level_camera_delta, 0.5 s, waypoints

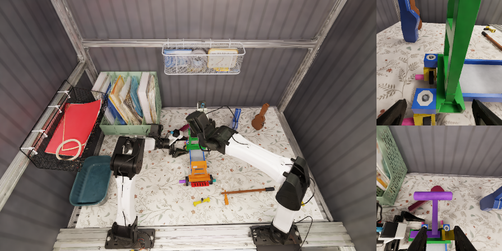R 55 623 519, -5 51 86, 100 -1 7, 32. L -16 836 531, 97 25 7, 7 -2 -100, 80. Camera 894, 0 78 63, 100 0 0

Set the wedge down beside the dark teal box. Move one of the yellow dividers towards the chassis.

R574509498481503479501 L499503501501499501501
